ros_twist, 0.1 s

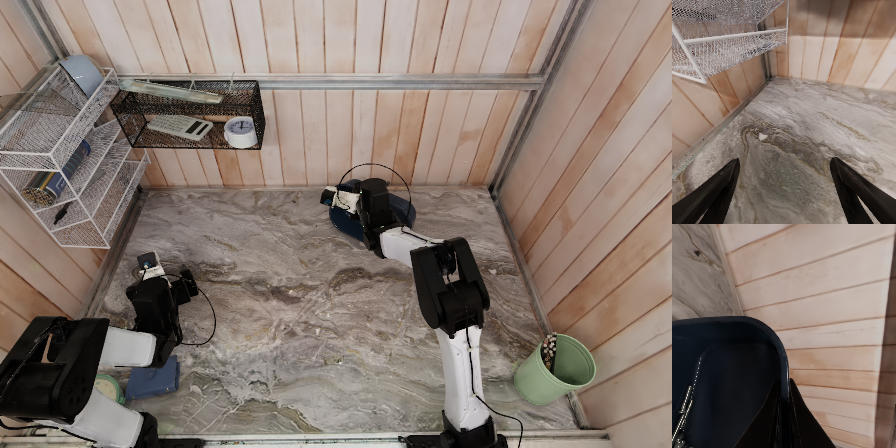R 604 -131 155, 95 15 -29, 31 -20 93, 5. L 372 349 92, 88 34 -32, 36 -93 -1, 86. Camera -123 -61 883, 64 -1 -77, -1 -100 0

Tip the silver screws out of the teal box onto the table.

right_twist: {linear: {x: -0.081, y: 0.046, z: 0.008}, angular: {x: -0.39, y: -0.61, z: -0.02}}
right_gripper: {position: 0.000}
left_twist: {linear: {x: 0.000, y: 0.000, z: 0.000}, angular: {x: 0.00, y: 0.00, z: 0.00}}
left_gripper: {position: 0.086}
